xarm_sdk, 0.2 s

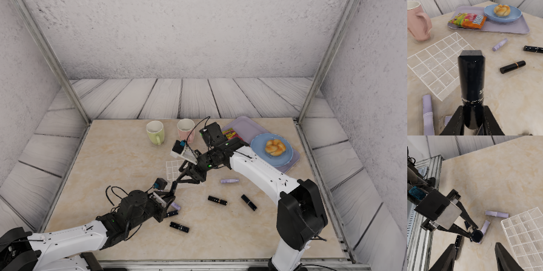R 281 20 209, -6 79 -61, 97 -10 -23, 47. L 248 68 105, 66 -60 -46, -66 -75 3, 19. Camera -129 -57 884, 66 0 -75, 0 -100 0
right.set_servo_cartesian([280.6, 20.1, 209.3, -159.0, -49.3, 67.8])
right.set_gripper_position(424)
left.set_servo_cartesian([248.0, 68.4, 105.3, 176.4, -62.6, -38.3])
left.set_gripper_position(173)

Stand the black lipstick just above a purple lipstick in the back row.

right.set_servo_cartesian([272.2, 23.0, 209.9, -157.1, -49.8, 68.4])
right.set_gripper_position(419)
left.set_servo_cartesian([244.9, 55.4, 134.2, 180.1, -70.2, -46.4])
left.set_gripper_position(54)
